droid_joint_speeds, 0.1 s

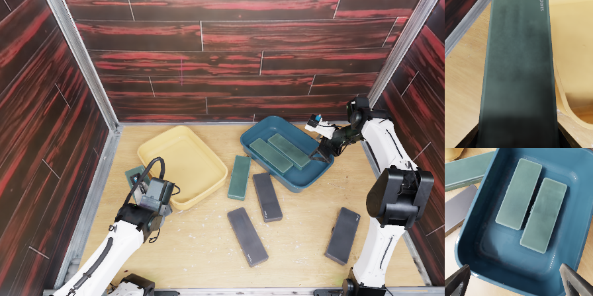R joints -6 118 112 -68 -31 -62, 459 -267 176, 28 49 -82, 87 -50 0, 94. L joints -20 58 41 -45 -29 -41, 251 301 141, 56 32 -77, 48 -88 -1, 68. Camera -123 70 896, 63 0 -78, -1 -100 0

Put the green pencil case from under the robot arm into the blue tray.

[-0.05, -0.25, -0.47, -0.11, -0.17, -0.65, 0.00, -0.22, 0.13, 0.04, 0.25, 0.24, 0.42, 0.41]
